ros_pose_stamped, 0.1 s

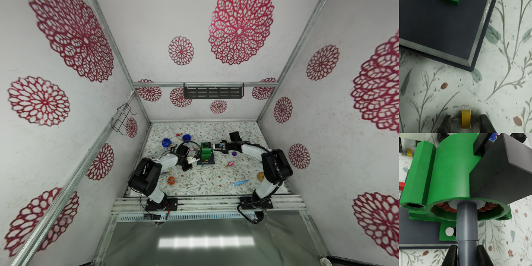R 356 -71 107, 24 78 -58, 91 4 42, 18. L 257 128 18, 15 -40 -90, -94 -34 -1, 28. Camera -137 65 878, 65 -1 -76, -2 -100 0
right_pose: {position: {x: 0.3555, y: -0.0708, z: 0.1074}, orientation: {x: -0.546, y: -0.702, z: -0.427, w: 0.162}}
right_gripper: {position: 0.0178}
left_pose: {position: {x: 0.2572, y: 0.1284, z: 0.0184}, orientation: {x: 0.797, y: -0.563, z: 0.181, w: 0.123}}
left_gripper: {position: 0.0277}

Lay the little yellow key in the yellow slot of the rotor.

right_pose: {position: {x: 0.3554, y: -0.0707, z: 0.1076}, orientation: {x: -0.546, y: -0.702, z: -0.427, w: 0.161}}
right_gripper: {position: 0.0000}
left_pose: {position: {x: 0.2574, y: 0.1283, z: 0.0185}, orientation: {x: 0.797, y: -0.563, z: 0.181, w: 0.123}}
left_gripper: {position: 0.0268}
